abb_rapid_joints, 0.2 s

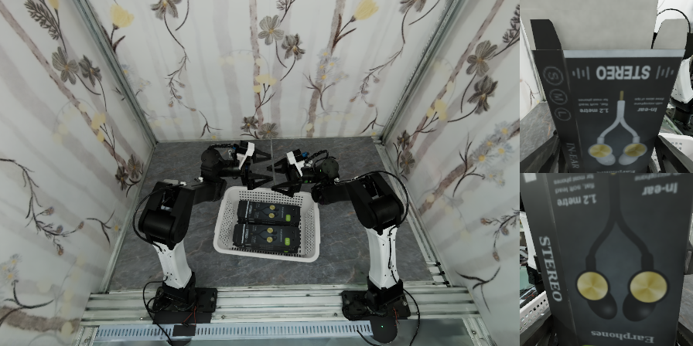R joints 23 123 64 83 -75 30, 350 23 205, -16 98 9, 98 17 -11, 90. L joints -15 106 57 68 73 -19, 352 37 260, -1 -100 7, -100 2 1, 89. Camera -155 44 883, 61 3 -79, 2 -100 -2
T_ROB_R: MoveAbsJ [22.7,123.1,64.5,82.8,-75.4,29.7], vmax, fine, tool0;
T_ROB_R: g_MoveTo 89.9;
T_ROB_L: MoveAbsJ [-14.7,105.9,57.1,67.8,73.4,-18.8], vmax, fine, tool0;
T_ROB_L: g_MoveTo 88.7;

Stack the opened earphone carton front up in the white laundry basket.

T_ROB_R: MoveAbsJ [22.9,122.8,64.2,82.1,-75.4,27.2], vmax, fine, tool0;
T_ROB_R: g_MoveTo 62.4;
T_ROB_L: MoveAbsJ [-14.8,105.9,57.3,67.8,73.6,-20.1], vmax, fine, tool0;
T_ROB_L: g_MoveTo 71.3;
